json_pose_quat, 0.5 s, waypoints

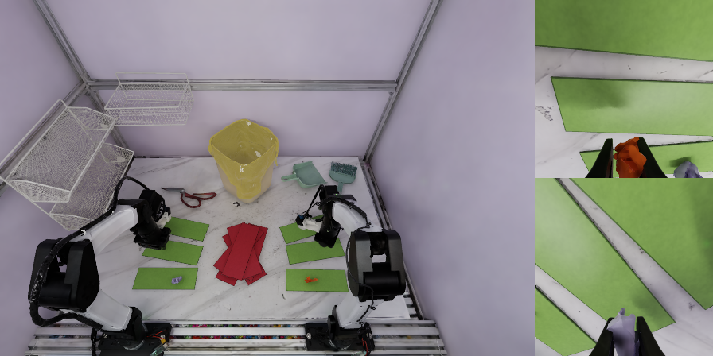R 287 -295 48, -1 0 -100, 88 -47 -1, 18. L 268 289 51, -1 1 -100, -15 -99 0, 17. Camera -109 -81 905, 63 -1 -78, 0 -100 1
{"right": {"position": [0.287, -0.295, 0.048], "rotation": [0.001, -0.858, -0.513, 0.006], "gripper": 0.018}, "left": {"position": [0.268, 0.289, 0.051], "rotation": [0.003, -0.997, 0.074, 0.006], "gripper": 0.017}}

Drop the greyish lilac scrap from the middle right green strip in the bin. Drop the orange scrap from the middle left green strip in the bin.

{"right": {"position": [0.282, -0.295, 0.067], "rotation": [0.000, -0.858, -0.514, 0.005], "gripper": 0.000}, "left": {"position": [0.263, 0.290, 0.067], "rotation": [0.002, -0.997, 0.073, 0.007], "gripper": 0.000}}
